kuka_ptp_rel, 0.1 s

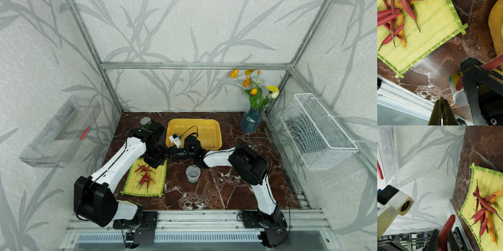R joints 51 124 71 41 -39 77, 270 197 154, -1 99 -15, 12 -14 -98, 10. L joints -20 79 70 -73 9 -74, 220 186 169, 4 -20 -98, 79 -60 15, 3. Camera -128 59 868, 64 -1 -76, 0 -100 0

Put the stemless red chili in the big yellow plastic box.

R: GRIP(6.0)
L: PTP_REL {A1 -0.45, A2 -0.72, A3 0.07, A4 -0.74, A5 -0.08, A6 1.30}
L: GRIP(0.0)
